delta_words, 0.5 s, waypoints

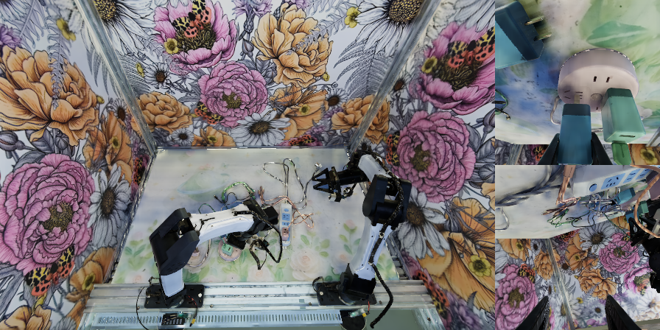R 292 717 509, -93 37 4, -15 -27 -95, 52. L -50 800 312, -37 91 17, -33 4 -94, 26. Camera 887, 1 76 64, 100 -1 0

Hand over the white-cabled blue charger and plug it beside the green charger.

R left 1 up 3 near 3 tipnear 2 open 1 L up 1 near 1 tipaway 0 close 26
